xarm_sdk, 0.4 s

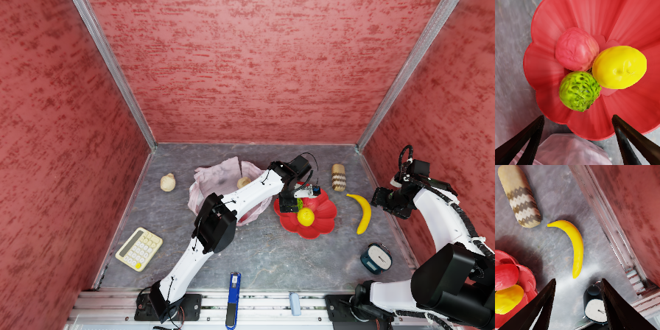R 292 -435 144, 28 -16 -95, -50 -86 0, 59. L 352 -114 91, 18 -28 -94, -98 2 -19, 95. Camera -51 59 798, 63 0 -77, 0 -100 1
right.set_servo_cartesian([291.6, -435.3, 144.5, -179.8, -18.5, -30.3])
right.set_gripper_position(526)
left.set_servo_cartesian([352.2, -114.3, 90.8, -168.3, -15.5, -94.2])
left.set_gripper_position(837)

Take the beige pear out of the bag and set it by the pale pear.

right.set_servo_cartesian([291.4, -435.4, 144.6, -179.9, -18.6, -30.3])
right.set_gripper_position(535)
left.set_servo_cartesian([380.6, -55.2, 155.9, -171.0, -18.2, -80.3])
left.set_gripper_position(850)
